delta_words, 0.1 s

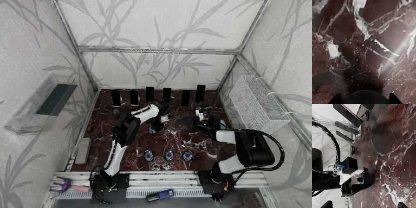R 226 749 454, -83 31 46, 35 94 1, 73. L 22 828 449, 1 100 2, 52 1 -85, 57. Camera 854, 2 78 63, 100 -3 0

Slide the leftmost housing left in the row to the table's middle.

R left 2 up 15 away 2 tipaway 5 ccw 2 tipleft 4 close 1 L right 25 up 2 away 20 tipnear 1 ccw 10 tipleft 1 close 6
